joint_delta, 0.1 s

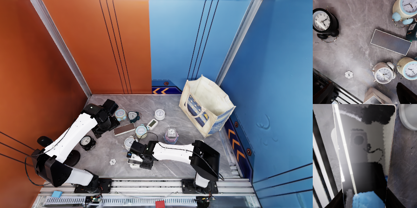R joints 69 97 63 -45 2 -15, 127 7 67, 11 17 -98, 99 -13 9, 58. L joints -24 84 83 -82 -13 -63, 259 231 211, 20 17 -97, 64 -77 0, 94. Camera -120 -59 901, 65 0 -76, 0 -100 0

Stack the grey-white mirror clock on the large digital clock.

R499496499502498500523 L500500500500500500501
